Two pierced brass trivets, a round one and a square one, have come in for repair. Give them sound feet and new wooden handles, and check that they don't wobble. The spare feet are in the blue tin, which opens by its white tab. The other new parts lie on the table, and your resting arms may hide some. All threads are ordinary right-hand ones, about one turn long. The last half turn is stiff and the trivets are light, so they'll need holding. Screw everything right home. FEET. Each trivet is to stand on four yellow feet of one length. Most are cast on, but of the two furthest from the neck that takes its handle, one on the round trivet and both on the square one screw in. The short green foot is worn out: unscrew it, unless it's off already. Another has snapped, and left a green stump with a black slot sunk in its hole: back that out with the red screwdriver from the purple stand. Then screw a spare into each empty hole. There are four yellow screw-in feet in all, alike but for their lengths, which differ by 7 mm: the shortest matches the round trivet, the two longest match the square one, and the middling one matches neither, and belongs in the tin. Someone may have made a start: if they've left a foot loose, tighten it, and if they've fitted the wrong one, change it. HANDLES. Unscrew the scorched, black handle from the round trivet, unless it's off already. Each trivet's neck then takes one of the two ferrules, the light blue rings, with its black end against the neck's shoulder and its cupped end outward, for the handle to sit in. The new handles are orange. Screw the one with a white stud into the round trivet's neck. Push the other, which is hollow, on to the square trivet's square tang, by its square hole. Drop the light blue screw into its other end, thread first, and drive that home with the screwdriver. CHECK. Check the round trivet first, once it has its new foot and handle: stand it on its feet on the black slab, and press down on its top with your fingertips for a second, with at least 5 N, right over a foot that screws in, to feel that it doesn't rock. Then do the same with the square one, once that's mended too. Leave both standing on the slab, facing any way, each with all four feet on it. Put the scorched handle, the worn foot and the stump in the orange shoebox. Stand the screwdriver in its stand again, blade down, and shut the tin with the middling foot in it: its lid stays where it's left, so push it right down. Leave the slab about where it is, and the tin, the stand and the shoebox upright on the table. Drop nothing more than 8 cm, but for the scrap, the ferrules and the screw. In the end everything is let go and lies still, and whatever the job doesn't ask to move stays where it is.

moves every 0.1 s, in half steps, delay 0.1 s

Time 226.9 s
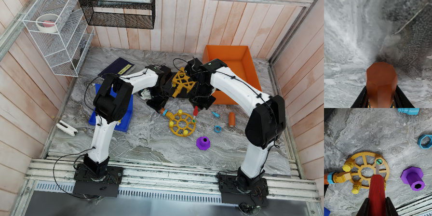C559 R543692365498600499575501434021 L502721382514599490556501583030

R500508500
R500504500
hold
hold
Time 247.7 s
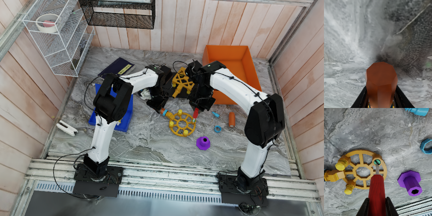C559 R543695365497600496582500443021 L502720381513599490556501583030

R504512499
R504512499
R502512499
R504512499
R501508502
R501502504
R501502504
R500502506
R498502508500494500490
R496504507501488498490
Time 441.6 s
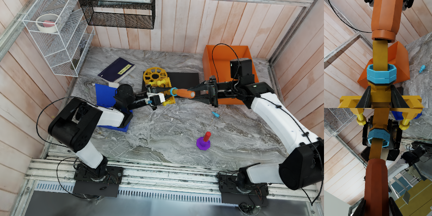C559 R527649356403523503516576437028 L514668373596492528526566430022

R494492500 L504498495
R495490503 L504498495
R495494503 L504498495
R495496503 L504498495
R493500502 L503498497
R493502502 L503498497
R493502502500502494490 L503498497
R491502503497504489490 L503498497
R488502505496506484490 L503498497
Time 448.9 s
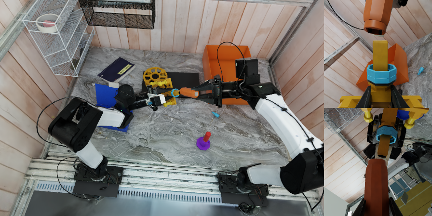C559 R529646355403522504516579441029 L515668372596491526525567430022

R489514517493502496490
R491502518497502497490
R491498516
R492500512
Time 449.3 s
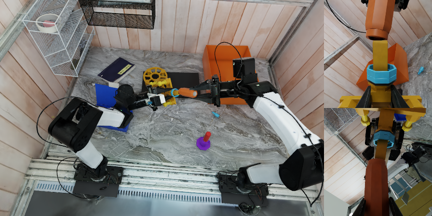C559 R528647357403523503516578439029 L514668372596492526525567430022

R493504504
R490506499
R487508496
R485510494
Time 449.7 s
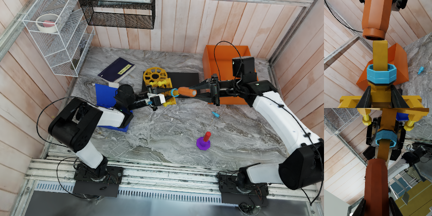C559 R527647356403523502517578439029 L514668372596492526525567430022

R490510497
R495508503
R496506505
R498504508
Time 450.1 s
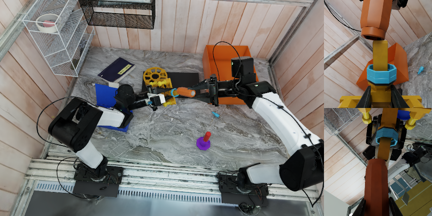C559 R527647356403523503517578439029 L514668372596492526525567430022

R496508505
R496510505
R496514505
R496516507
R494516507496504493490
R491516508493508488490
R491516508491510483490
R490514507487510480490
R491516508485510479490
R491518508485510479490
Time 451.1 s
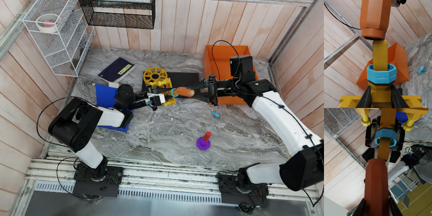C559 R526646356405529505520575437029 L514668373596492527525567430022

R491518508486510477490
R491520508484512477490
R494520507487510481490
R496522505489508486490
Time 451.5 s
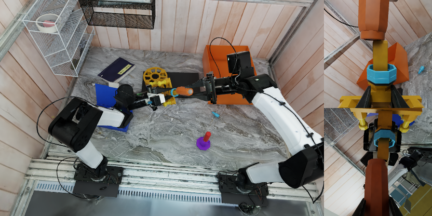C559 R525646357407537507523571434029 L514668373596492527525567430022

R500524506490506491490
R500522506490504491490
R500522506490504491490
R500522506492504491490
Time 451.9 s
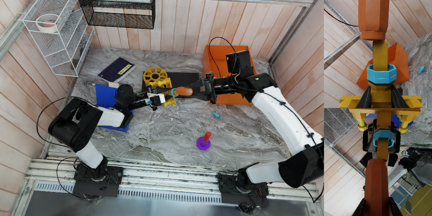C559 R525646357408538507524570433029 L514668373596492527525567430022

R501522504493504494490
R499520504493504494490
R499520504493504494490
R499518502495502494490 L501496498
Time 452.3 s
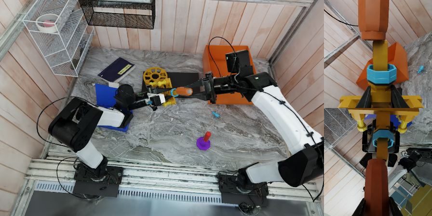C559 R524646357408539508524569432029 L514669373596493527525566429022

R501516502 L501492498
R502512501 L501490498
R500510500 L501488498
R502510501 L501486498
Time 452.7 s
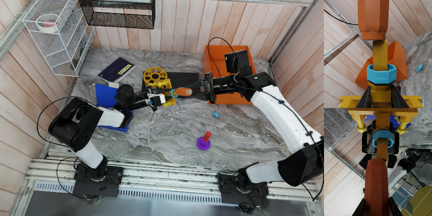C559 R524647357409540508524569432029 L514670373596494528525566429022

R502510501 L501488498
R500510500 L501488498
R500510500 L501488498
R502510501 L501488498
R500508500 L501488498
R500508500 L501488498
R502508501 L501488498
R502508501 L501488498
R506502495 L501488498
R510494488 L501490498
R513488483 L501490498
R518480480 L500490500
R520478483503500505490 L500494500
R523478486507498512490 L498504508
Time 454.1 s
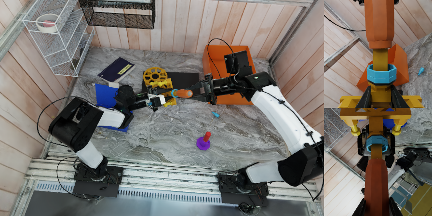C559 R525648355409542505526566430029 L515667370597490524524568431022

R523478486511496518490 L495510511493496504490
R527480487513494520490 L494510515493494504490
R527478487515494521490 L494510515493494504490
R529476488517494522490 L494510515493494504490
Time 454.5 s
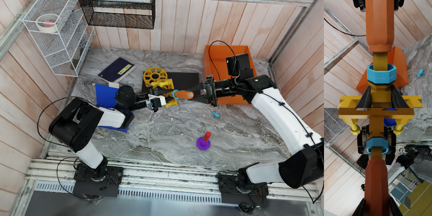C559 R526649355406535504524569432029 L516667370597490523523569431022

R530476484519494522490 L492508512493494502490
R530472482520494523490 L492504512492494500490
R526468483520494518490 L492502514492494500490
R521464485517496513490 L490502514492494500490
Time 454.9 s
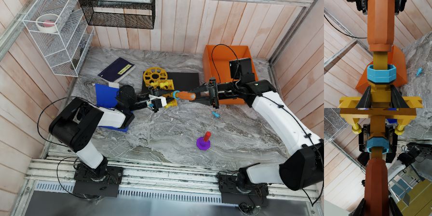C559 R528650354404529502520573434029 L516668370597491522522570432022

R519466487514498510490 L489502517490494499490
R517468486512498510490 L487504517490492499490
R517468486512498510490 L487504517490492499490
R517468486512498508490 L489504516490492499490
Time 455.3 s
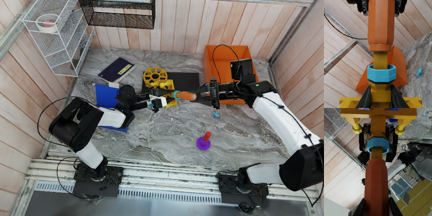C559 R528650354404528502520573435029 L516667370597491522522570432022

R517468486512498508490 L489506516490494499490
R517468486512498508490 L489506516490494499490
R517468486512500508490 L489506516490494499490
R517468486510500507490 L489506516490494499490
R517468486510500507490 L489506516490494499490
R517468486510500507490 L489506516490494499490
R517470486510500507490 L489506516490494499490
R522468483511498512490 L489506516490494499490
R527468479513498514490 L489506516492494500490
R532468476514498517490 L490506514492494500490
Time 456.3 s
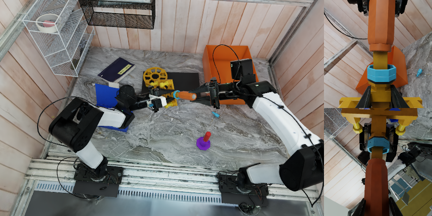C559 R528650355404526502519574436029 L516667370597491522522570432022

R535466473516498517490 L490506514490494499490
R537464473516498517490 L489506517490492499490
R537462473516498515490 L486506521490490499490
R531464478517500513490 L484508525489488501490
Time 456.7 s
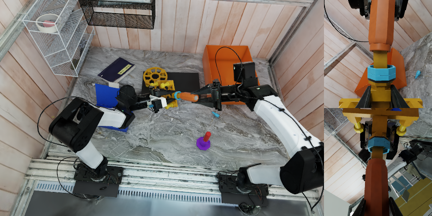C559 R530650353402521501516576437029 L517667368598491519520571432022

R526468483516500511490 L481510528487486500490
R520472487516502509490 L481514530487484500490
R519474491514502508490 L480514532485484500490
R519476491512502508490 L480514532485484500490
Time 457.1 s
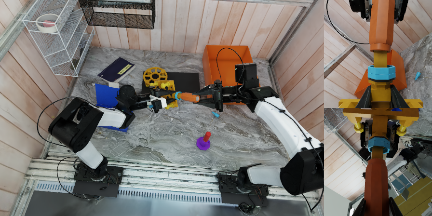C559 R531650353402520501515577438029 L517666367598490518519571432022

R518474489510502507490 L480516532485484500490
R518474489511502505490 L482516532485484500490
R518474489511502505490 L483514530485484500490
R517470492511502505490 L483514530485484500490
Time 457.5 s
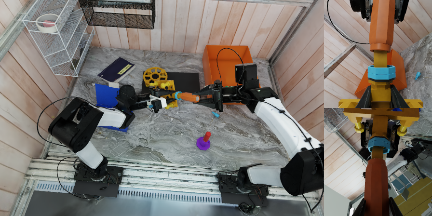C559 R531650353402519501515577438029 L517666368598490518519571432022

R514464494511502505490 L483514530485484500490
R513460498511502505490 L483516530485484500490
R512454501510502507490 L483516530485484500490
R512456501510502507490 L483514530487484500490
R512456501511500505490 L483516530487484500490
R510458495513500506490 L483516530489484501490
R507460490513500506490 L483516530489484501490
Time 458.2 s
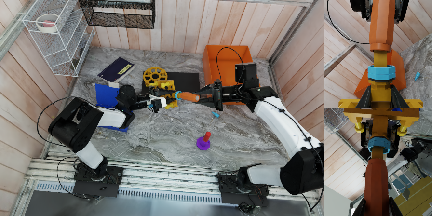C559 R531650353402520500515576437029 L517666368598490518520570431022

R505462485515502506490 L483516528491484502490
R503464482515502506490 L483516528491484502490
R505462483514500508490 L486516527489486503490
R508462486512500508490 L486516525489486503490
